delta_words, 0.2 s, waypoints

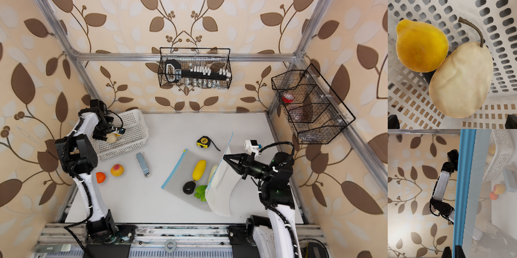R 120 568 322, -89 3 45, 3 100 -1, 3. L -509 782 616, -24 92 30, -14 27 -95, 92. Camera 882, 0 78 63, 100 1 0

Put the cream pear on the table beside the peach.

R right 0 tipaway 0 close 3 L left 7 down 31 away 5 ccw 2 open 1
